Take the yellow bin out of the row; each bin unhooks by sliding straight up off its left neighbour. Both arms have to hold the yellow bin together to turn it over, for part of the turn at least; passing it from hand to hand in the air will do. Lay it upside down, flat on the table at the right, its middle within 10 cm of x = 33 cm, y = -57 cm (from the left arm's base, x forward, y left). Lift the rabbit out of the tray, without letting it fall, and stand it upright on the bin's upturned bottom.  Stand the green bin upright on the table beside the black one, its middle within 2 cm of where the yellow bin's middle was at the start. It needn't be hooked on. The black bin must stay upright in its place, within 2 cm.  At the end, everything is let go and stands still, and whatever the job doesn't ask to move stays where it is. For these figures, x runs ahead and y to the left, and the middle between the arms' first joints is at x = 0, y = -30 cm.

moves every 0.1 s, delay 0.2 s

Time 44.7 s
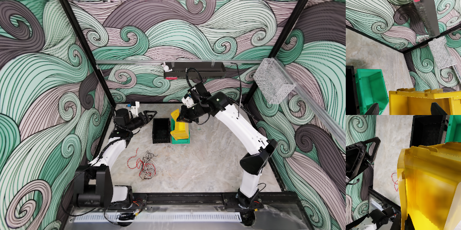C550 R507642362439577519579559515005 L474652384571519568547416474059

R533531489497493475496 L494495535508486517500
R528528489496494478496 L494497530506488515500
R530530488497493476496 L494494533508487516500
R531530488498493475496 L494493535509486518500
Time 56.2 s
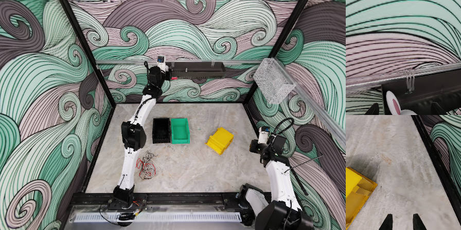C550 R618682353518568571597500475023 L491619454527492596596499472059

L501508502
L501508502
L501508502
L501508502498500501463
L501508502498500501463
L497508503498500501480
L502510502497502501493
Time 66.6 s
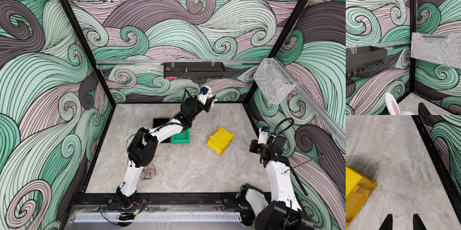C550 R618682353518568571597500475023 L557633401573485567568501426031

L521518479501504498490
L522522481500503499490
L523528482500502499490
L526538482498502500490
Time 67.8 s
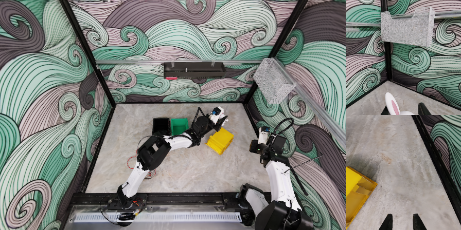C550 R618682353518568571597500475023 L576655382582490557557500418031

L520540482
L517538484499501500490
L511529490
L506525495
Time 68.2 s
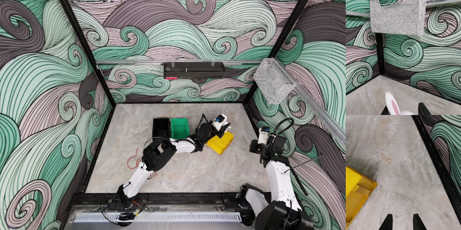C550 R618682353518568571597500475023 L581665377584492554554500416031

L503522498
L503519498
L503522498
L503521498
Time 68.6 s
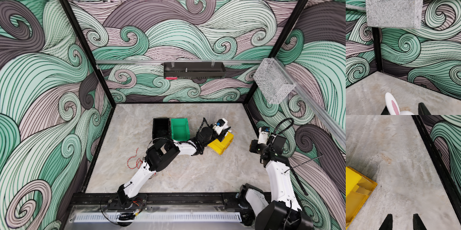C550 R618682353518568571597500475023 L583671375584493554554500416031

L503520497
L503518497
L503518497
L503518497499500500490
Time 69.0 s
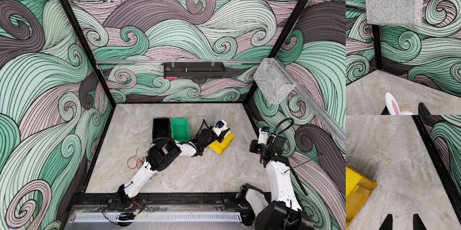C550 R618682353518568571597500475023 L583674375584492554554500416031

L503518497
L503519497
L503519498
L503517498
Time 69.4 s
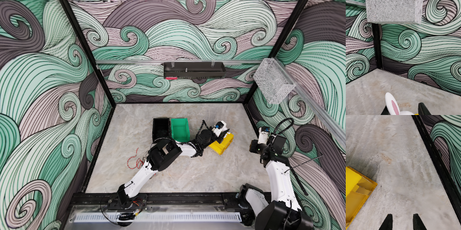C550 R618682353518568571597500475023 L583676375584492554554500416031

L503516498
L503513498
L502512498
L503512498
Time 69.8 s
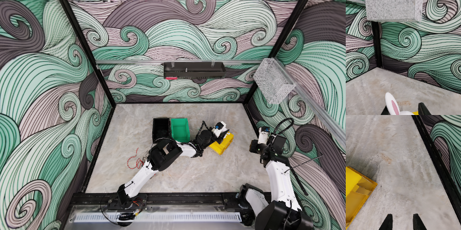C550 R618682353518568571597500475023 L583677375584493554554500416031

L502512498
L503511498
L502506497
L502506498
L502506498
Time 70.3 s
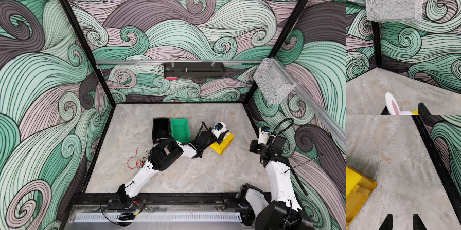C550 R618682353518568571597500475023 L583679375584491554554499416031

L501506499
L501506499
L501506499
L501506499
L501506499
L501506499
L501506500
L501505500
L501505499
L501505499
L501505500
L501504500
L501503500
L500501500
L500500500
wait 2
L500500500499500501540
L500500500499500501540
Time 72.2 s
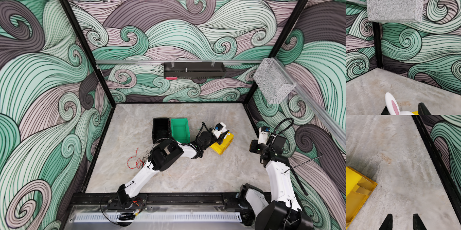C550 R618682353518568571597500475023 L583678375583491555555499416031

L500497501500500500535
L498487502503500497511
L497482503504499496506
L497482503504499495500
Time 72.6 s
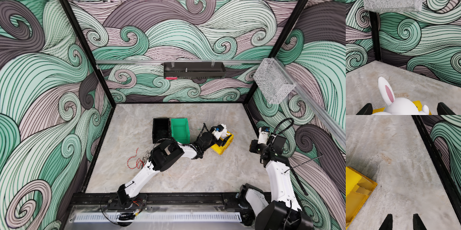C550 R618682353518568571597500475023 L584683374584498554554499416076

L498482502504499496500
L498483502503500496500
L497482500503500496500
L497480499503500496500
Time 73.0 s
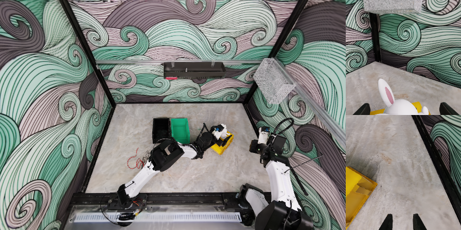C550 R618682353518568571597500475023 L584683374584496554554498416079

L492476495503500496500
L487471492503500497500
L479463487502500497500
L474452484503500496500
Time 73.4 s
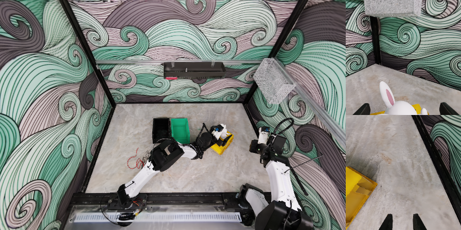C550 R618682353518568571597500475023 L583682374584495554554498416079

L472449483504500495500
L474454484504500495500
L479466487503500497500
L484478490
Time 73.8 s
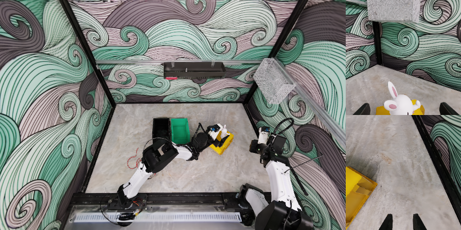C550 R618682353518568571597500475023 L575673369584494554554499416079

L487483492
L488485492
L488484493
L489482493501500499500
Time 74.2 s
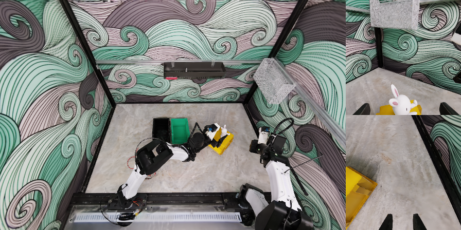C550 R618682353518568571597500475023 L571669366584493554554499416079

L490481494
L491483495
L491487495
L491491495
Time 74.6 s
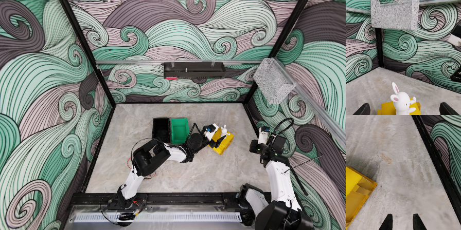C550 R618682353518568571597500475023 L568667364584493554554499416079

L493491496
L495488497
L497486498
L497486498
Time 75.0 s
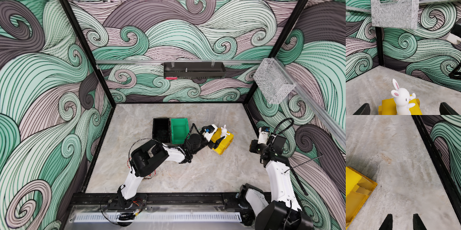C550 R618682353518568571597500475023 L566668363584494554554499416079

L497486498
L497486498
L497488498
L498494499
hold
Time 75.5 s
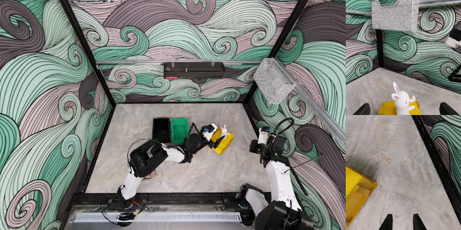C550 R618682353518568571597500475023 L566665363584492554554499416079

L500504500
L500504500
L501503501
L501503501
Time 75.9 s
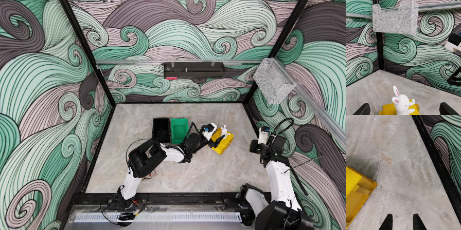C550 R618682353518568571597500475023 L565663363584491554554499416079

L501502501
L501502501
L501502500
L501502500
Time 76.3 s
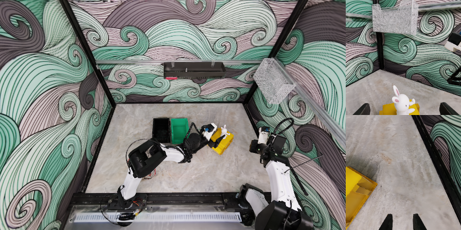C550 R618682353518568571597500475023 L565664363584491554554499416079

L501502501
L501502501
L501502500
L501502501
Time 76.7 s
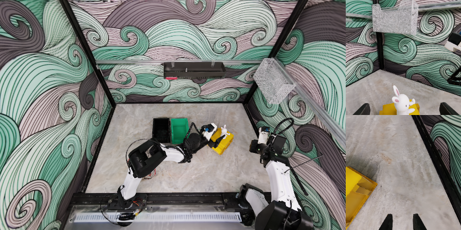C550 R618682353518568571597500475023 L565664363584491554554499416079

L501502500
hold
hold
hold
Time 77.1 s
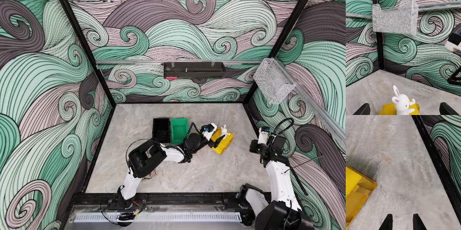C550 R618682353518568571597500475023 L565664363584491554554499416079

done
